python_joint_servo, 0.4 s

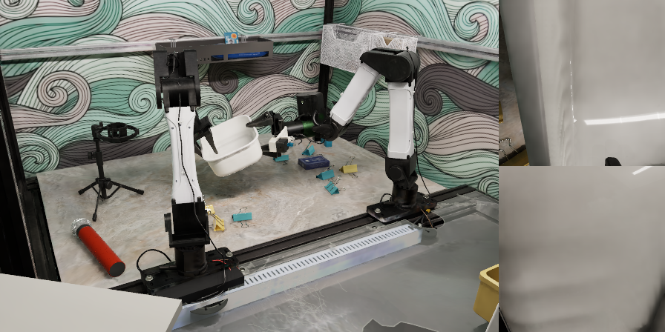R joints 28 97 34 53 -42 -97, 308 -9 171, 32 94 -14, 5 13 99, 73. L joints -17 115 97 -72 30 0, 341 111 136, -15 -48 -87, -26 -82 50, 31. Camera -756 567 603, 81 -43 -39, -47 -88 0
right.servo_j([0.493, 1.692, 0.597, 0.919, -0.731, -1.686])
right.gripper.move(0.073)
left.servo_j([-0.304, 2.015, 1.699, -1.257, 0.520, 0.002])
left.gripper.move(0.031)

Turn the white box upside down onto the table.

right.servo_j([0.489, 1.691, 0.590, 0.934, -0.758, -1.669])
right.gripper.move(0.060)
left.servo_j([-0.127, 1.371, 1.102, -0.955, 0.359, 0.149])
left.gripper.move(0.036)
